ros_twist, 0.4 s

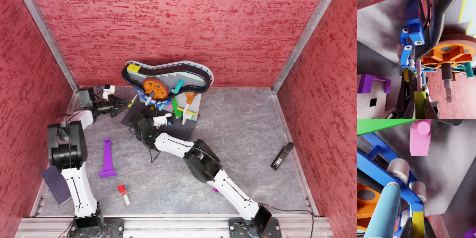R 523 117 110, 97 -16 -17, -18 -3 -98, 12. L 508 225 161, 38 -90 -19, -9 -24 97, 12. Camera -132 21 962, 57 -3 -82, -1 -100 3

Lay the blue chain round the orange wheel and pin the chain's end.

right_twist: {linear: {x: 0.001, y: 0.001, z: 0.003}, angular: {x: 0.04, y: -0.01, z: 0.01}}
right_gripper: {position: 0.000}
left_twist: {linear: {x: 0.000, y: 0.000, z: 0.000}, angular: {x: 0.00, y: 0.00, z: 0.00}}
left_gripper: {position: 0.000}
